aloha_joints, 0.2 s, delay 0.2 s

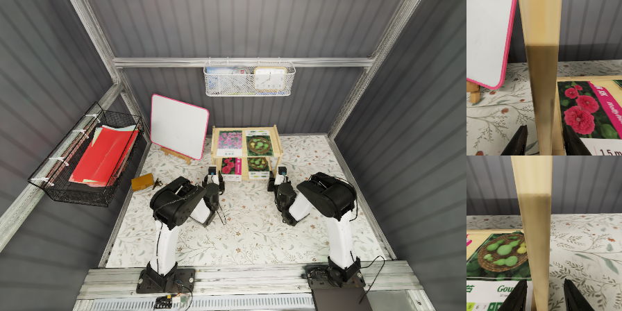R joints 29 125 34 82 28 4, 425 -158 59, 99 -1 -16, -1 -100 -1, 36. L joints -31 122 35 77 -30 -3, 426 145 72, 99 -1 -16, -1 -100 -3, 36. Camera -50 59 795, 63 -1 -78, -2 -100 -1
[-0.539, 2.121, 0.604, 1.352, -0.516, -0.048, 0.40, 0.502, 2.188, 0.591, 1.432, 0.495, 0.069, 0.40]

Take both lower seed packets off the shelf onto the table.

[-0.666, 1.992, 0.447, 1.321, -0.655, -0.194, 0.39, 0.623, 2.050, 0.415, 1.404, 0.627, 0.205, 0.40]
